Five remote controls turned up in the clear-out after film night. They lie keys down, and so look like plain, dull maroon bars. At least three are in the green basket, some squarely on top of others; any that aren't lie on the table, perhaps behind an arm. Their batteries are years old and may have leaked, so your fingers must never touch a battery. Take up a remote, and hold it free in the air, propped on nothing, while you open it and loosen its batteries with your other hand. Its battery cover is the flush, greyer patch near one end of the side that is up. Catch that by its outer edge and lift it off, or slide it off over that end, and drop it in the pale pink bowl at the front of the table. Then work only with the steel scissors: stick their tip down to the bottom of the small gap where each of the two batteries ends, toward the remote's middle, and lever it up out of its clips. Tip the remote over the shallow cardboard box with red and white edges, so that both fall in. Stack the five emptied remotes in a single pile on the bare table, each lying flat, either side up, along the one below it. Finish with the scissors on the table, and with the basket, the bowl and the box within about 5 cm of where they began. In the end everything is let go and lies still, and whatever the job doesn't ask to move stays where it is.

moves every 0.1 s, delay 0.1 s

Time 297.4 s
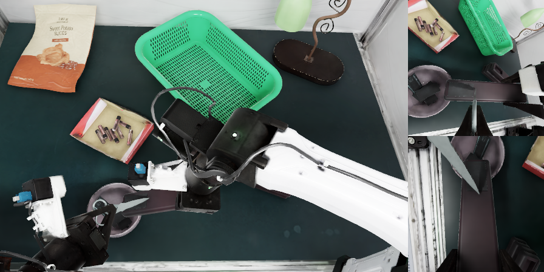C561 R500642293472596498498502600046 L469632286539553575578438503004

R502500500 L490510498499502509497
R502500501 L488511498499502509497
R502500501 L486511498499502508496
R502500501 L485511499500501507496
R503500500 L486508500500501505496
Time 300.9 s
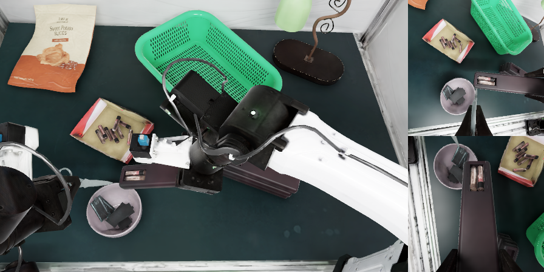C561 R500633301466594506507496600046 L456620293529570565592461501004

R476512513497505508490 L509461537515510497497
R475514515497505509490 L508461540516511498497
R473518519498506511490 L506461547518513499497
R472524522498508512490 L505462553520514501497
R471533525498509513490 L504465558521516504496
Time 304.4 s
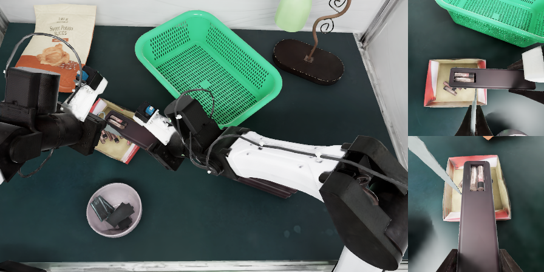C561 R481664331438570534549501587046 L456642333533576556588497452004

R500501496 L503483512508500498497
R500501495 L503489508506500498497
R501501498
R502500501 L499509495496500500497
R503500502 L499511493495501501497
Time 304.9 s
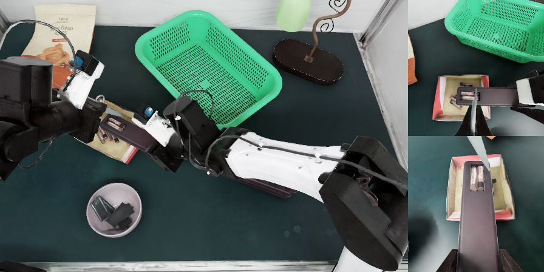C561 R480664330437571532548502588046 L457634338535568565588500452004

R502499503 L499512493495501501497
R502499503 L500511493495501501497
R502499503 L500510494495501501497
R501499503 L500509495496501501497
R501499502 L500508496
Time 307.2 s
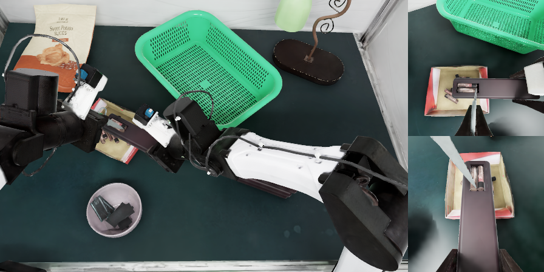C561 R481665330438572533548501588046 L456642336536572560587498451004

R499498501 L499500503
R499498501 L498499503
R499498501 L498499503
R499498501 L498499503
R499498501 L498499503
R499498501 L498499502
R499498501 L499499502
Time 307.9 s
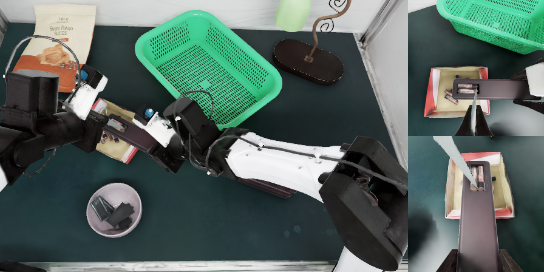C561 R481665330438572533548501588046 L456643336536571561587498451004

R499498501 L499499502
R499498500
R499498500
R499498500
R499498501
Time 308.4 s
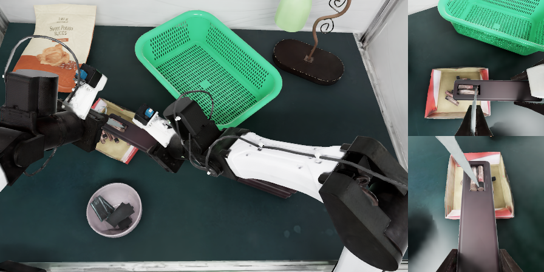C561 R481665330438572533548501588046 L456643336536570561587498451004

R499498501
R499498501
R499498500
hold
R499498500
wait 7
L502501498
L504501497
L506501496
L506501496
L508501495
L508501494
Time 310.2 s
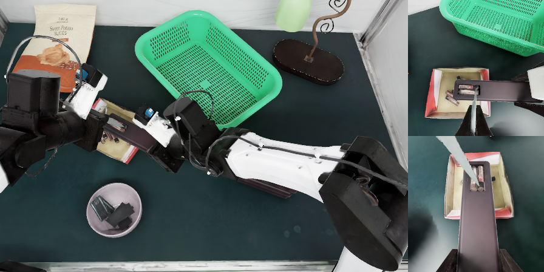C561 R481665330438572533548501588046 L456643337534570562588498453004

L509501493
R499498500 L509501493
R499498500 L509502492
R498498500 L509502492
R498498501 L506504491
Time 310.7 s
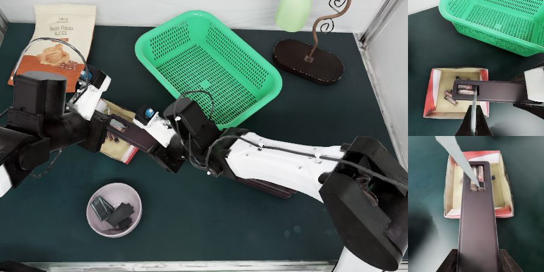C561 R481665330439572533548501588046 L458643336533571563589499454004

R498497501 L504506491499502498497
R498497501 L504505491499503498497
R498497501 L504505492498503499497
R498497501 L505505492498503499497
R498497501 L505505492498503499497
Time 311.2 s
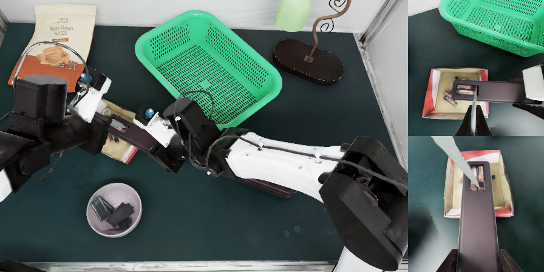C561 R481665330439572533548501588046 L458643336533570564589500454004

R498497500 L505505492498503499497
R497497500 L504505492498503499497
R498497500 L504505492497503499497
R498498501 L504505493497503499497
R498498501 L504504494497502499497
R498498501 L503504494497502500497
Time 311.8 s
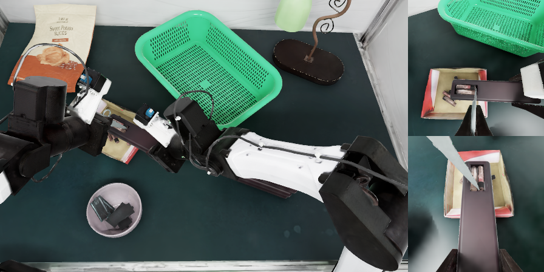C561 R481665330439572532548501588046 L458644335534569563588499453004

L502502496
R501501502 L503500498
R500501502 L503500498
R500501502 L503500498
R500501502 L503500498
R500501502 L503500498
R501501502 L503500498
R500501502 L502500498
L502500498
L502500498
R501501502 L502500498
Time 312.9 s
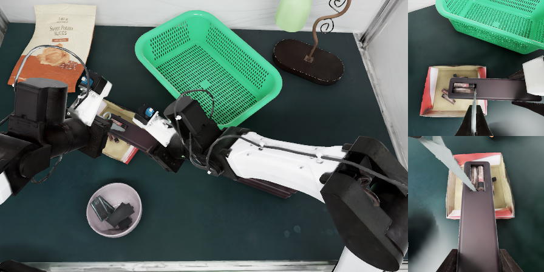C561 R481664330438571532547502588046 L458644334534570562588499453004

R501501502 L502500499
L502500499
L502500499
L502500499
L499501501500501498496
L495503504499500497497
L494503504499500497496
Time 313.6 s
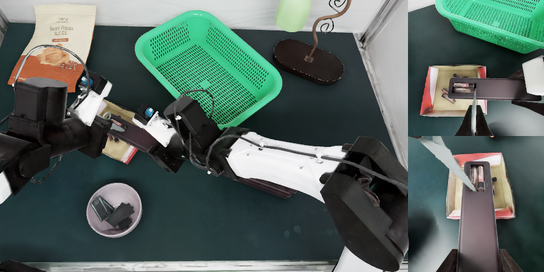C561 R481664330438571532547502588046 L458644334534571562588499453004

L493504505
L495503504501500502496
L497503502503500505497
L500503500505499510496
L501503498508498513496
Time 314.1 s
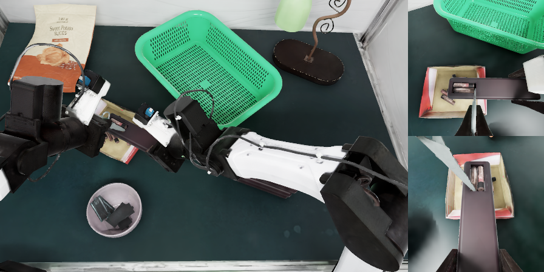C561 R481664330438571532548501588046 L458644335536570561587498451004

L503504496511498517497
L503506494514498519496
L501506495514497518496
L498506497512497515497
L496505499510497512497
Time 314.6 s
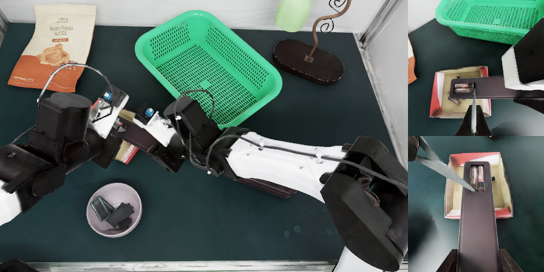C561 R481664330438572533548501588046 L462645332524567570584521451004

L495505500509498511497
L493505501508497510497
L492504501507497509496
L492504502506497508497
L491504502506497507497
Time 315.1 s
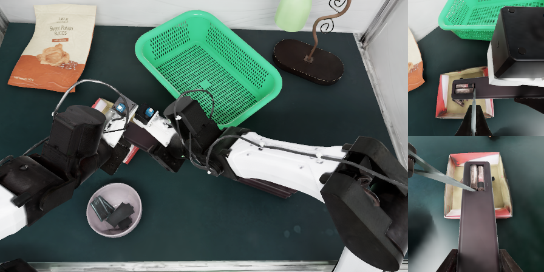C561 R481664330439572533548500588046 L463646331519564575581532451004

L491504502506497507497
L491504502507496507497
L491504502506496507497
L490504502506496507497
L490504502506496506497
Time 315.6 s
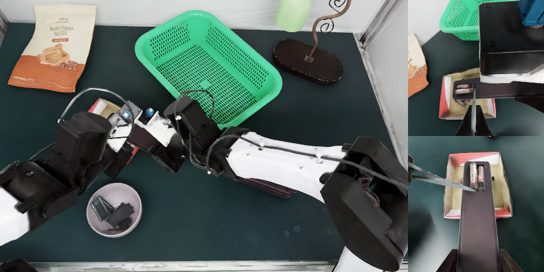C561 R481665330439572533548500588046 L464646330517561577578539452004

L490504502506496505497
L491502503505495504497
L490502504504495503497
L489498506499494497497
L488495508494494492497
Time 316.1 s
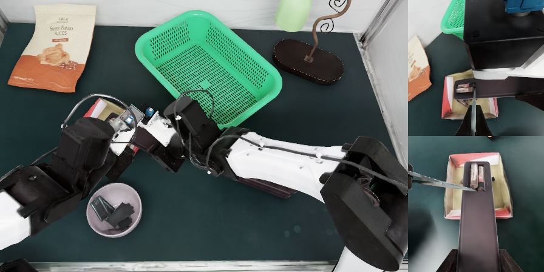C561 R481664330438572533548501588046 L464647330516560578577543452004

L488493510489493487497
L490492509485493484497
R502503498 L491496507484495481497
R503504497 L491498505485496479497
R503505497498500497490 L491500505486497477497
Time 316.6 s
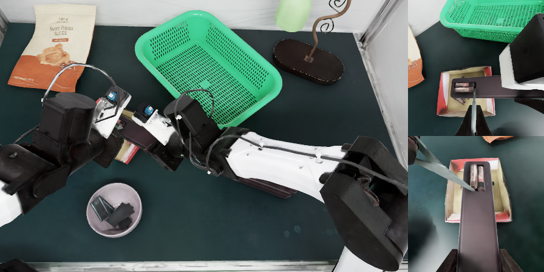C561 R480663331437570534548501588046 L461643333522568570584523452004

R504505498499501497490 L492501506487498477497
R504504499499501497490 L496501505490499482497
R503504499 L499499505494500488497
R503503500 L501498506497500493497
R502501500 L502496508499500495497
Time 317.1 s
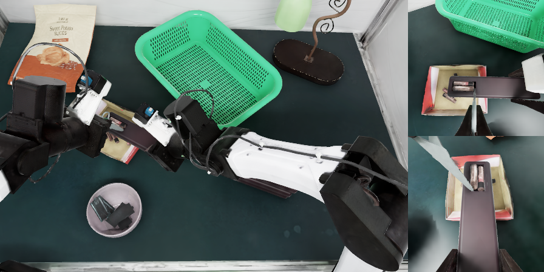C561 R480664330437571533548501588046 L458644334534571561588499452004

L503495511500500496497
L503494513501499496497
L502494512501499496497
L501493513502499496497
R498499499 L501493514503498496497
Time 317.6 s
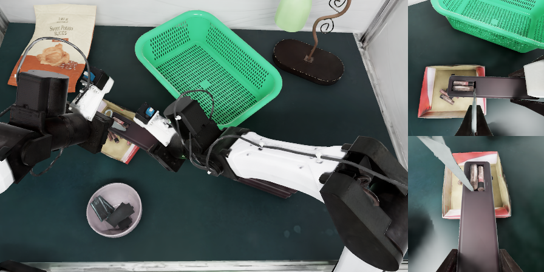C561 R482665331439572534549500587046 L459645336536573558587496451004

R498499499 L501493514503498497497
R497498498 L501492515504498497497
R496498498 L502492517504498497497
R496498498 L501492517505498497497
R496497498 L501492515505498497497
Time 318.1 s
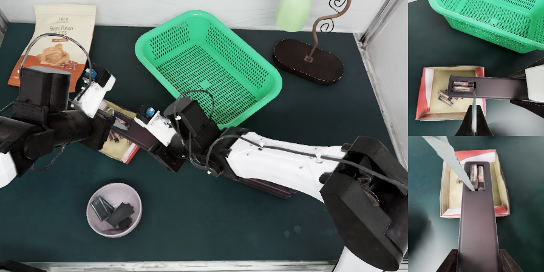C561 R482665331440572535550500587046 L459645337536574557587495451004

R496497498500498502490 L499491514506498497497
R496497498500498502490 L499491513506498497497
R496497498 L499491513506498497497
R496497498 L499491513506498497497
R497498499 L499492513505498498497
R498498500 L500492511505498499497
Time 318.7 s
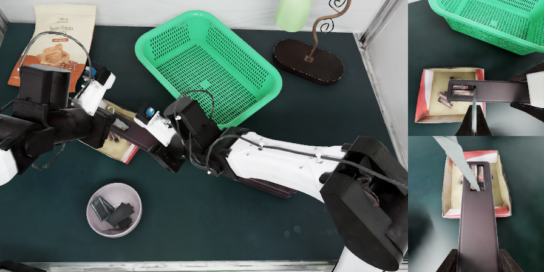C561 R481665330439572533549501587046 L460645338537573557587493451004

L500493508504498499497
L499494507504498500497
L499494506504498500497
L499495506503499500497
R499500498 L499495505503499500497
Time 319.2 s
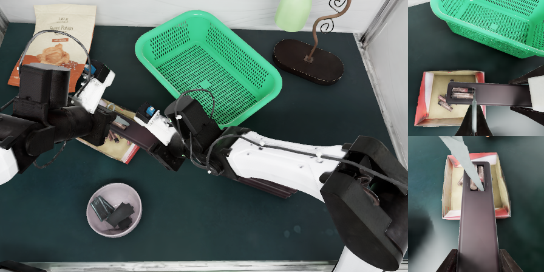C561 R481664331439571534549501587046 L460644339538572558587493452004

R499500498 L499496504
R499501497 L499496504
R499501497 L499496504
R499501497 L499497503
R499501497 L499497503
R499502496 L499497503
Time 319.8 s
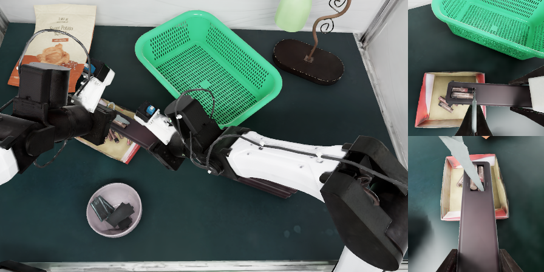C561 R481664332439571535550500587046 L460644340538571559587493452004

R499502496 L499498502
R499502496 L499498502
R499502496 L499498502
R500502496 L499498502
R500502496 L499498502
R499502496 L498502497503500503497
R500502496 L497506491504500506497
R500502496 L498507489507500511497
R500502496 L499508489509500515497
R501502497 L502509489512500518497
R501502498 L503510488514500520497
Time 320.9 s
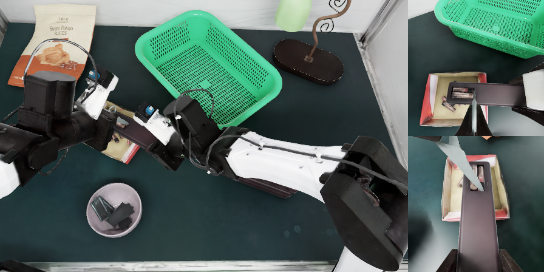C561 R481664331439571535550500587046 L461644338533569564588503452004

R501502499 L501511489516500520497
L499510490516500520497
L496510492515500517497
L494509494514500516497
L492509495512500514497
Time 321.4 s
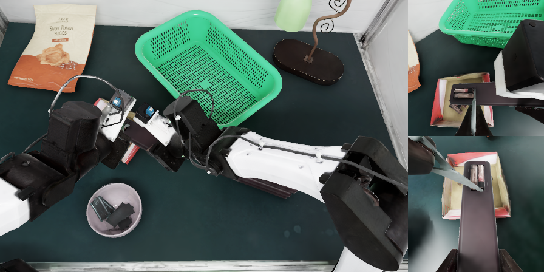C561 R481665331439572534549500587046 L464646334523560576583528453004

L492509496511500513497
L491508498507499511497
L490506499504498508497
L490501502496497502496
L490498505489496497496
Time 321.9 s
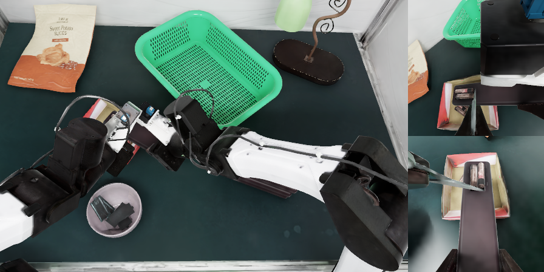C561 R481664331439572534549500587046 L465647333520554582580539454004

L491498504489496497496
R500501498 L493501501492497498496
R502503497 L494506497495498500496
R502504496 L495507496496499501496
R502504496 L496507496496499501496
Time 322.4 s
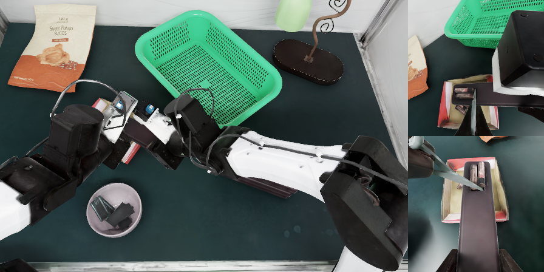C561 R481663332438570535550500587046 L463645335520558579582534454004

R502504496 L495507496496499501496
R502503497 L496506497496499502496
R502502499 L496504498497499502496
L496504499
R502501501 L496503499
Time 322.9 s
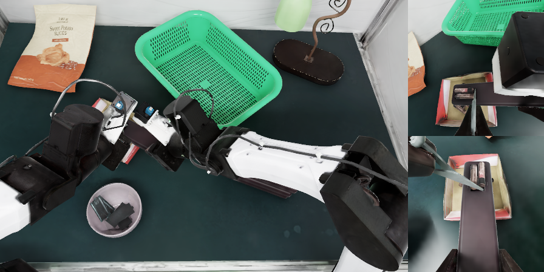C561 R481664331438571533549501587046 L463646334521560577582532453004

R502501501 L496503500
R502501502 L496502500
R501501502 L497502500
R501501502 L497502500
R502501502 L497502500
R502500502 L498502500
R501500502 L498502500
R501500502 L498502500
R501501502 L498502500
R501500502 L498502500
R501500502 L498502500
R501500501 L498502500
R501501501 L500494502495498500496
R501500502 L502485504489497499496
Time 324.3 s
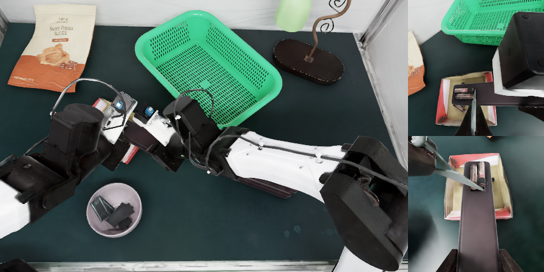C561 R481664330438571533548501588046 L463646334520561576582532453004

R501500501 L499473501486498492496
R502502501 L497464496486499484496
R505505500 L495459487491500484496
R508506501498502497490 L498455481496502488496
R510506504499504496490 L489468478494502496496
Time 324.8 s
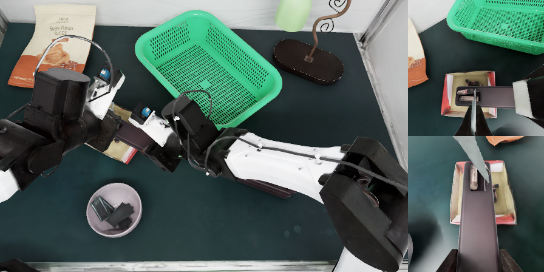C561 R478663329435569531545502589046 L460635337520570569587519455004

R511506508500505497490 L478485477490501503496
R508501510507507493490 L473502481484498509496
R505496511513508490490 L476511481481498513496
R502493511518509486490 L476515484480498516496
R498488510521508484490 L470518485479497517496
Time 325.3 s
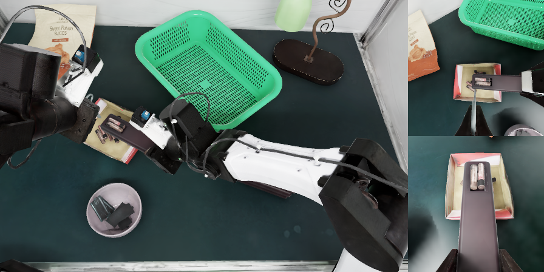C561 R480665329442573536548495588046 L451628334514577562588519457004

R496484513522508483490 L464519484480496518496
R498484516522508482490 L461518484480495518496
R502489517521509479490 L461517484480496519496
R504496516519509477490 L461515485480496519496
R506500513518509475490 L461515485480496519496
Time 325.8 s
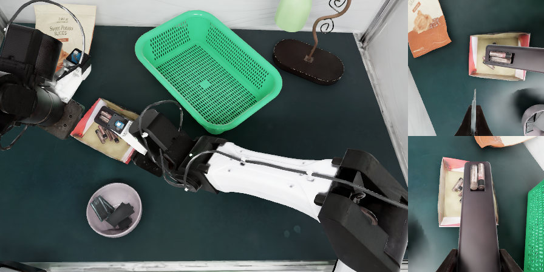C561 R476658330457571556548466581046 L437635333491590543587529459004

R506499512518508474490 L461514485480496519496
R507497512518508474490 L461513485480495518496
R506495512518507474490 L461512485480495519496
R507494512518507473490 L460511485480495519496
R508494511518506472490 L460511484480495519496
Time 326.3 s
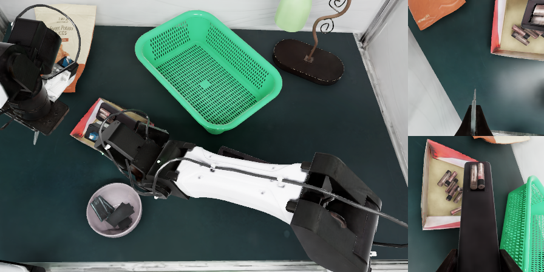C561 R474656332478568570537439570046 L421641332467592521583539460004

R508494510517506472490 L460510484480495519496
R508494509517505471490 L460509485480495519496
R508493509517504471490 L461508485480495519496
R508493508516504471490 L463506486480496518496
R510495506513504477490 L473502486484497514496
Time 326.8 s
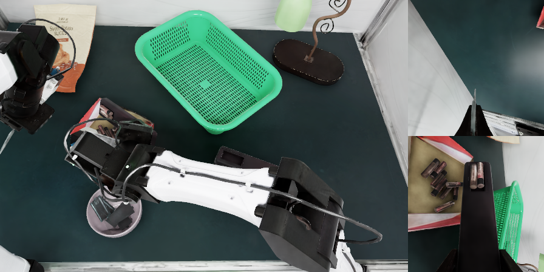C561 R472653334497559581517421558046 L406647331447585499577548458004

R509495506512504479490 L477500486486498513496
R509495505511503480490 L480498486487498512496
R507495506511503481490 L480499487487498511496
R506497504509503483490 L483499487488497510496
R505497504510502479490 L489497487490498507496
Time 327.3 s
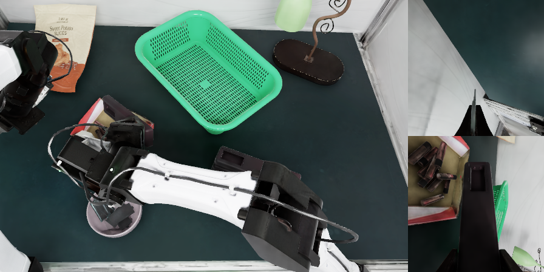C561 R472650335506551586503414551046 L397649331437576488572552455004

R504496503511501475490 L495494488493499505496
R503496503513500471490 L499493488494500503496
R503495502513499469490 L500493488495500502496
R503494503513499467490 L501494488495500502496
R502492503512498467490 L501494488495500502496
